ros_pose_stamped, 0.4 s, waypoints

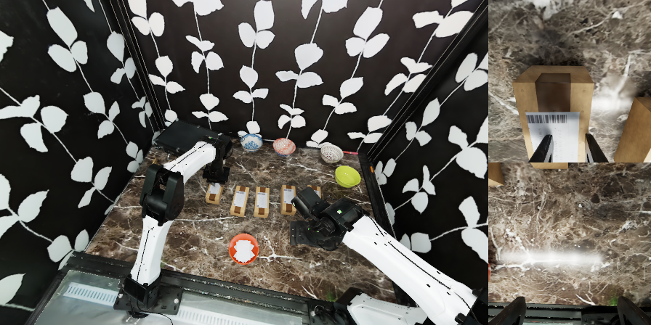R 183 -184 144, 16 -1 -99, -4 -100 1, 80. L 423 145 57, 2 -1 -100, -7 -100 1, 31. Camera -61 19 797, 64 2 -77, 7 -100 3
right_pose: {position: {x: 0.1830, y: -0.1844, z: 0.1440}, orientation: {x: 0.997, y: -0.022, z: 0.078, w: 0.005}}
right_gripper: {position: 0.0797}
left_pose: {position: {x: 0.4228, y: 0.1455, z: 0.0573}, orientation: {x: 0.999, y: -0.035, z: 0.010, w: 0.004}}
left_gripper: {position: 0.0311}

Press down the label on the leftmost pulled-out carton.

right_pose: {position: {x: 0.1961, y: -0.2397, z: 0.1473}, orientation: {x: 0.991, y: 0.000, z: 0.134, w: 0.002}}
right_gripper: {position: 0.0801}
left_pose: {position: {x: 0.4255, y: 0.1445, z: 0.0805}, orientation: {x: 0.999, y: -0.035, z: 0.026, w: 0.008}}
left_gripper: {position: 0.0306}
